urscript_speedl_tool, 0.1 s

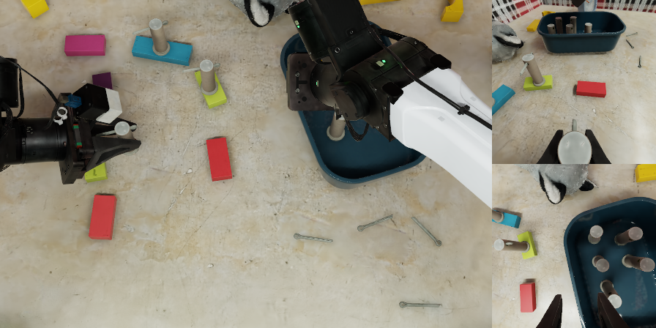R 83 718 392, -16 86 49, 99 13 9, 32. L -160 768 335, 86 45 24, 25 3 -97, 20. Camera 853, 0 93 36, 100 0 0

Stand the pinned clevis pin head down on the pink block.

speedl(in_tool([0.036, -0.003, 0.101, -0.20, 0.01, 0.09]), a=5) # right
rq_move(161) # right
speedl(in_tool([-0.024, -0.159, -0.054, 0.24, 0.03, -0.15]), a=5) # left
rq_move(255) # left
